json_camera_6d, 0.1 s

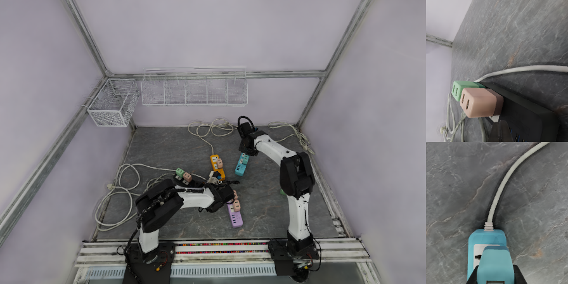R 205 48 994, 16 23 96, 93 29 -22, 26. L -81 210 878, -45 -30 84, 58 62 53, 0. Camera 884, 0 -63 -77
{"right": {"position": [0.205, 0.048, 0.994], "rotation": [0.328, -0.929, 0.170, 0.932, 0.288, -0.222], "gripper": 0.026}, "left": {"position": [-0.081, 0.210, 0.878], "rotation": [0.679, -0.727, 0.103, 0.579, 0.616, 0.534], "gripper": 0.000}}

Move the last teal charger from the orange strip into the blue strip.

{"right": {"position": [0.204, 0.049, 0.994], "rotation": [0.327, -0.930, 0.171, 0.932, 0.287, -0.221], "gripper": 0.000}, "left": {"position": [-0.081, 0.210, 0.878], "rotation": [0.678, -0.728, 0.102, 0.580, 0.615, 0.534], "gripper": 0.000}}
